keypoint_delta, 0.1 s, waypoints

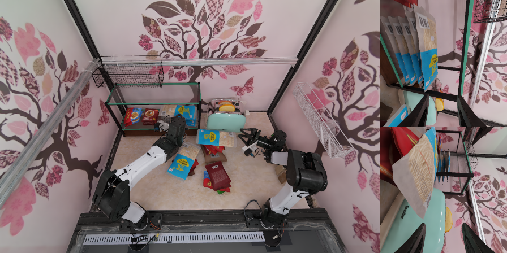R 285 698 525, -84 3 54, -5 -100 -3, 54. L -63 600 549, 2 26 97, 5 -96 26, 40. Camera 883, -1 77 64, 100 1 0

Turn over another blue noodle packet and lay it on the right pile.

R502504502497496497499505500 L500516502511499500506507497
